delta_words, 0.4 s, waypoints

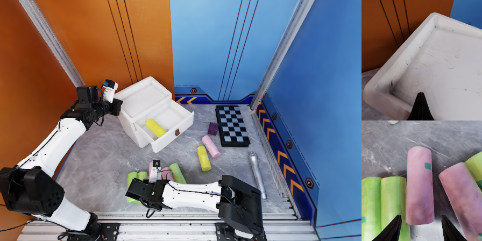R -127 722 236, -20 81 55, 98 19 6, 55. L -297 513 552, 28 48 83, 94 2 -33, 0. Camera 795, -1 76 65, 100 1 0

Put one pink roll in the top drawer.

R left 2 up 16 away 21 tipaway 7 cw 1 tipleft 1 close 1 L left 3 down 17 near 5 tipnear 4 open 1
